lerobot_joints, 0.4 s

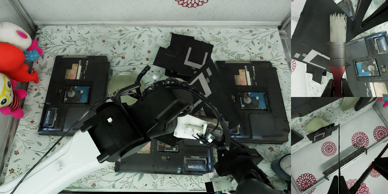R joints 74 35 46 -51 48 -112, 166 -170 270, 86 28 -41, -2 85 53, 2. L joints -59 96 102 -53 5 53, 215 -84 303, 28 -62 -73, -82 24 -52, 12. Camera 54 23 821, 39 -2 -92, -5 -100 0
{"right_j1.pos": 73.6, "right_j2.pos": 35.2, "right_j3.pos": 46.2, "right_j4.pos": -51.1, "right_j5.pos": 47.7, "right_j6.pos": -111.9, "right_grip.pos": 2, "left_j1.pos": -59.5, "left_j2.pos": 96.0, "left_j3.pos": 101.8, "left_j4.pos": -53.3, "left_j5.pos": 4.5, "left_j6.pos": 53.4, "left_grip.pos": 13}

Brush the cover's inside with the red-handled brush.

{"right_j1.pos": 73.5, "right_j2.pos": 35.2, "right_j3.pos": 46.2, "right_j4.pos": -51.1, "right_j5.pos": 47.6, "right_j6.pos": -112.0, "right_grip.pos": 0, "left_j1.pos": -55.8, "left_j2.pos": 101.0, "left_j3.pos": 103.0, "left_j4.pos": -50.1, "left_j5.pos": 6.8, "left_j6.pos": 56.7, "left_grip.pos": 0}
